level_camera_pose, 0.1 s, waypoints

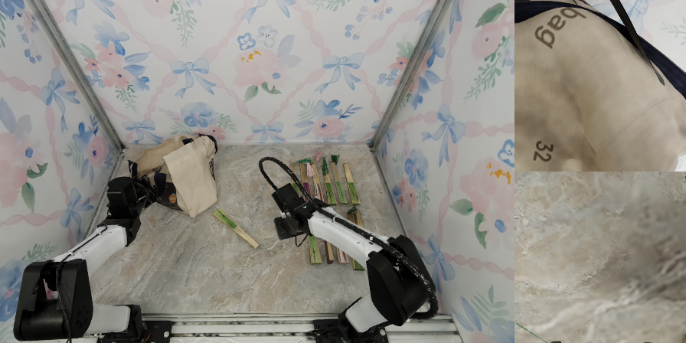R 99 807 411, -10 94 34, 96 0 29, 45. L -374 710 544, -11 33 94, -47 -85 24, 7. Camera 889, 0 78 63, 100 0 0
R525702353490594534596500529045 L406678386489533594453415524007

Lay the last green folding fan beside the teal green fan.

R512699355486594531591499542051 L406678386490533594453416525000
